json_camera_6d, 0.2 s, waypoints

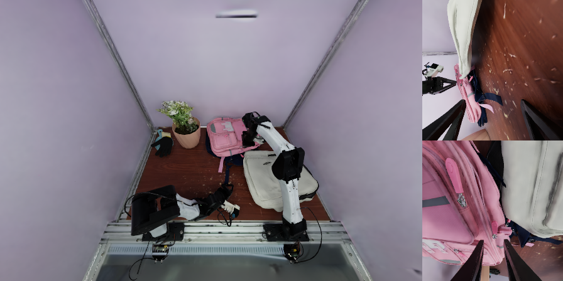R 226 27 845, -5 50 86, -3 86 -50, 30. L 100 295 722, 65 -12 75, -34 83 43, 84. Camera 790, -1 -64 -77
{"right": {"position": [0.226, 0.027, 0.845], "rotation": [0.998, 0.050, 0.026, -0.030, 0.863, -0.504], "gripper": 0.030}, "left": {"position": [0.100, 0.295, 0.722], "rotation": [0.681, 0.538, -0.496, -0.344, 0.834, 0.433], "gripper": 0.084}}

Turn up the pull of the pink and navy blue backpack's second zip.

{"right": {"position": [0.226, 0.034, 0.846], "rotation": [0.997, 0.068, 0.021, -0.047, 0.849, -0.526], "gripper": 0.030}, "left": {"position": [0.094, 0.233, 0.700], "rotation": [0.658, 0.557, -0.507, -0.278, 0.805, 0.524], "gripper": 0.086}}
